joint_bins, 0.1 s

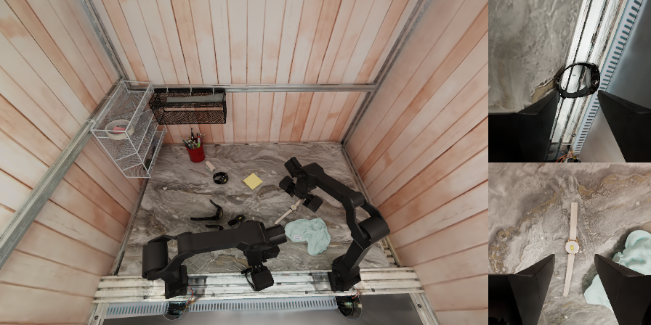R joints 23 101 76 -61 7 67, 315 -195 84, 10 -8 -99, -70 -71 -1, 51. L joints -74 94 69 -64 14 -2, 38 14 95, -22 -9 -97, -93 -28 24, 48. Camera -112 57 892, 63 -1 -78, -2 -100 0

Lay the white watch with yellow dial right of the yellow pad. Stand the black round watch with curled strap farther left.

128 129 127 129 127 129 148 123 130 130 128 128 125 142
